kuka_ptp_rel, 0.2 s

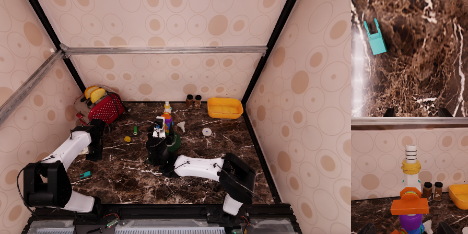R joints 70 96 62 36 73 -1, 321 -5 291, 99 -15 0, -15 -99 -1, 62. L joints -1 85 61 -63 -18 -97, 256 355 99, 5 31 -95, 99 11 8, 40. Camera -131 -52 878, 64 -1 -77, -1 -100 1

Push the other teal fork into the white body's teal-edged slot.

R: GRIP(62.8)
L: PTP_REL {A1 4.19, A2 -0.14, A3 -2.16, A4 1.50, A5 0.59, A6 -0.43}
L: GRIP(38.9)
